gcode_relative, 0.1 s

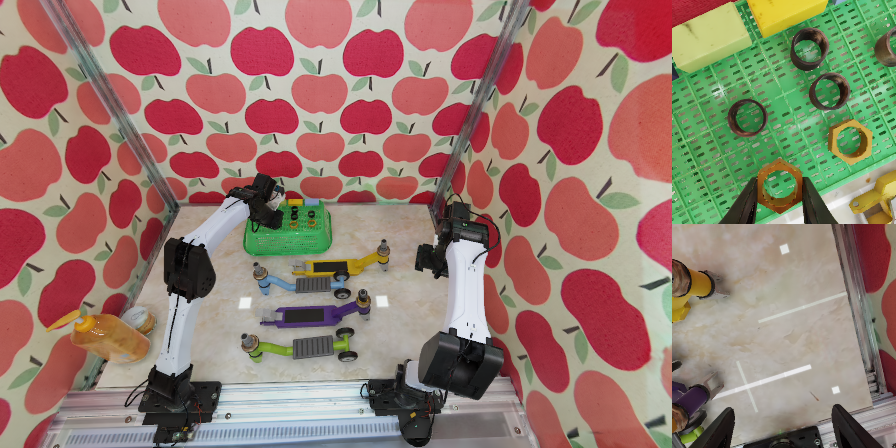R 260 -379 223, 24 -7 -97, -29 -96 0, 65. L 521 101 118, 40 -18 -90, -38 -92 2, 30. Camera -142 -90 879, 66 -3 -75, -2 -100 2

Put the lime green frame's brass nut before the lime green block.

T1 G91 G1 X-0.3 Y-0.1 Z0.1 A0.0 B0.0 C0.0 S66.0
T2 G91 G1 X0.2 Y-0.3 Z0.3 A0.0 B0.0 C0.0 S17.9
